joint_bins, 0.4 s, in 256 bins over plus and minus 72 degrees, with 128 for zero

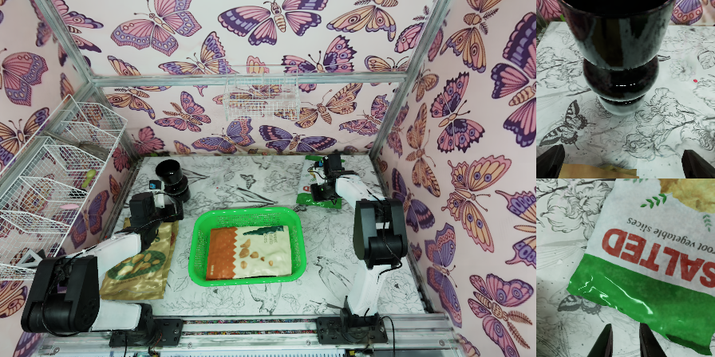R joints 4 109 78 -34 -5 -5, 446 -259 83, 41 13 -90, 19 -98 -5, 23. L joints 0 82 34 14 -2 0, 393 307 119, 84 2 -55, 2 -100 -1, 93. Camera -124 -62 888, 63 0 -77, -1 -100 -1

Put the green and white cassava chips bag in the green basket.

122 145 137 141 121 120 60 127 129 128 128 127 128 255
